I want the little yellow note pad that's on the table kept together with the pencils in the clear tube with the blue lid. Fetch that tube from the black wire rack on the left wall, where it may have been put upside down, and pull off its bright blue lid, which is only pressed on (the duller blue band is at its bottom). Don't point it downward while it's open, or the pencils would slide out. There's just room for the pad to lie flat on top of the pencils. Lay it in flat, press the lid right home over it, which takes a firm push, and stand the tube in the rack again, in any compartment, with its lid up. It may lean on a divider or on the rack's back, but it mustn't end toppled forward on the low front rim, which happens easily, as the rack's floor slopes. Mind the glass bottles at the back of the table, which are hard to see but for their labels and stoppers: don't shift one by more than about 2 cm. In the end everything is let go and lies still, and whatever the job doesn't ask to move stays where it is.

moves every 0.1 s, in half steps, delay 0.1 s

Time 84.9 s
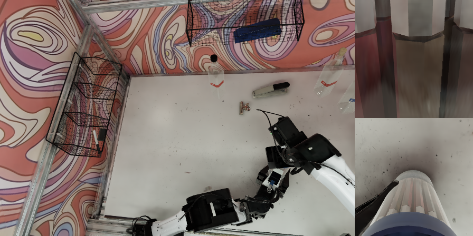C562 R544719310501596528600497504085 L549746317549503587587505451060

R513430505502500500500 L478588498493496535490
R526426511506500499500 L486556499496496522490
R552448516507500497500 L490534500497496514490
R565462521509498496500 L495514503499496506490
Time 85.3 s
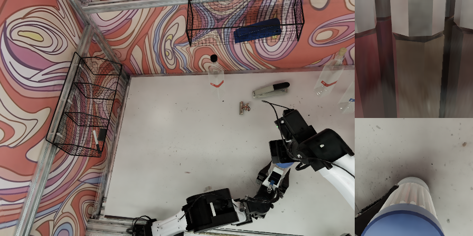C562 R545708312500595533600499503085 L549746317549503587587504451060

R570466526515498499500 L499496504500496500490
R567456530520494500500
R561446532526492503500
R555444540527490505500
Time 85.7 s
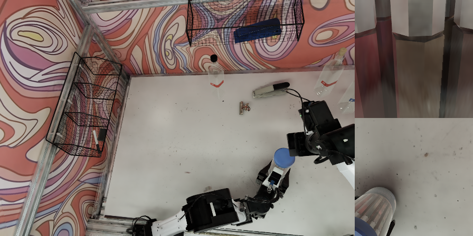C562 R558704315504593536600496500085 L549746317549503587587504451060

R530456534524490505500 L499498504500496500514
R505470525517490505500 L499500504500496500513
R487480516513490505500 L499498504500496500511
R484482511511492506500 L504494501
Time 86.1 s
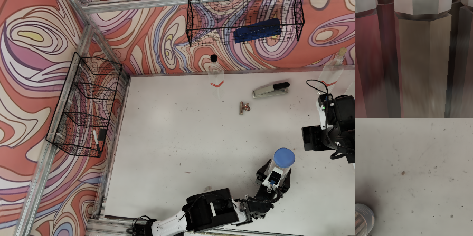C562 R567700319505590543600495499085 L549746317548504588587506452072

R486482509509494506500 L504490501
R486484509509494506500 L506490499
R488486508507496504500 L504466499
R493488507505498503500 L502442498
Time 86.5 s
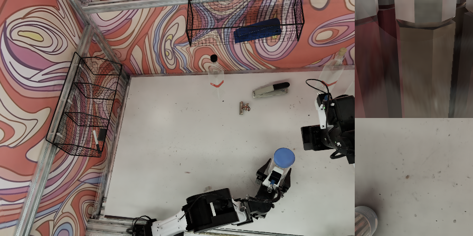C562 R566699320502589545600497502085 L549746318547504588588506453072

R493492503 L502422498
R496496501 L502412498
L498428498
L497464495
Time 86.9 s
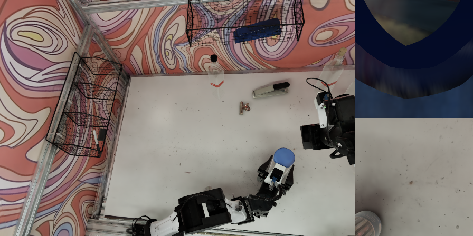C562 R566698321501588547600498503085 L550735318547502588588503453072

L497478495
L497478495
L497470495
L497462495
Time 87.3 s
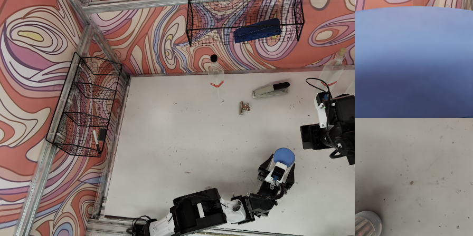C562 R566698321501588547600498503085 L550733318547503588588505453072

L497464495
L497466495
L499468496
L499470496
